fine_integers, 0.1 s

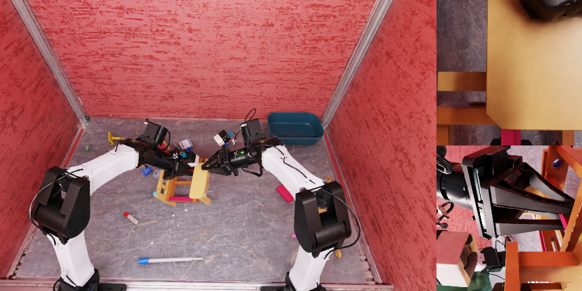R 332 -29 205, -7 91 -40, 14 -39 -91, 8. L 364 23 133, 5 -79 -61, -97 11 -22, 12. Camera -117 -55 872, 63 -1 -78, 1 -100 2
33235,-2853,20469,-19741,-1800,-186,824,36446,2298,13322,15275,-18957,9823,1187

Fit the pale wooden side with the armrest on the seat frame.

33225,-2979,20828,-19701,-1931,-390,0,36303,2524,13216,15156,-19026,9723,0
